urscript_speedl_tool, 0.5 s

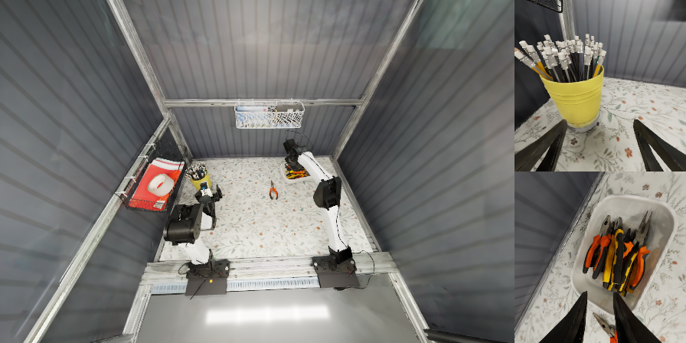R 239 745 675, 21 86 46, 56 28 -78, 32. L -288 766 509, -25 16 96, 97 -4 26, 89. Camera 884, 0 77 64, 100 0 0

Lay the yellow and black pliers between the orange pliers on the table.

speedl(in_tool([0.013, -0.005, 0.009, -0.06, 0.03, 0.07]), a=5) # right
rq_move(160) # right
speedl(in_tool([0.000, 0.000, 0.000, 0.00, 0.00, 0.00]), a=5) # left
rq_move(0) # left
